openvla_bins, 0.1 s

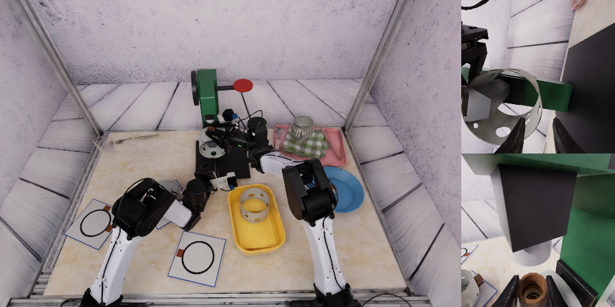R -68 -81 941, -91 -29 29, 41 -69 59, 27. L -65 40 997, 27 -75 61, 20 66 72, 28. Camera 875, -2 -65 -76

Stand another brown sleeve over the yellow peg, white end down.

128 128 128 128 128 128 30 128 128 128 128 128 128 80
